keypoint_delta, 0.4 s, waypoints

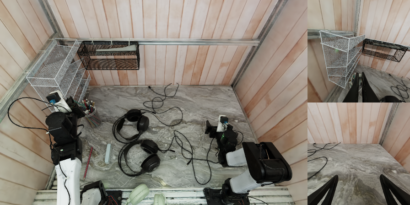R 367 791 477, 6 21 98, 100 -3 -5, 94. L -356 523 426, -29 2 96, 95 -14 29, 7. Camera 889, 0 79 62, 100 0 0

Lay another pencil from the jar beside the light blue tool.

R500500500 L501507498497515499505513502
